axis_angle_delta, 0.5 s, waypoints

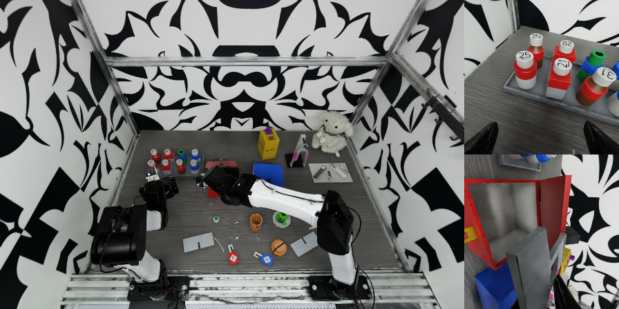R 356 71 181, 82 0 -57, 57 1 82, 19. L 383 365 71, 88 23 -42, 29 -95 8, 90. Camera -128 72 892, 63 -1 -78, -1 -100 1

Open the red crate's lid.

right position: 7.5 0.5 7.1; rotation: 0.09 -0.82 0.56 3.8
left position: 0.0 0.0 0.0
